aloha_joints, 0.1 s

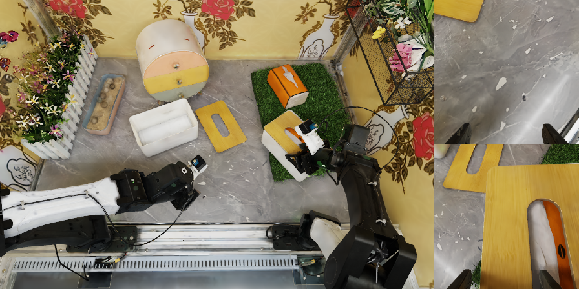R joints -20 59 33 -37 -38 -45, 245 -286 120, 54 45 -71, 59 -80 -6, 65. L joints -67 68 37 -25 -9 -14, 141 45 100, 36 -43 -83, -77 -64 0, 64. Camera -103 -20 846, 46 -2 -89, -1 -100 2
[-1.178, 1.193, 0.640, -0.440, -0.158, -0.244, 0.68, -0.346, 1.025, 0.570, -0.645, -0.662, -0.777, 0.69]

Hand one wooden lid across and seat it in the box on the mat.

[-1.178, 1.193, 0.640, -0.440, -0.158, -0.244, 0.68, -0.349, 1.031, 0.565, -0.637, -0.662, -0.782, 0.65]
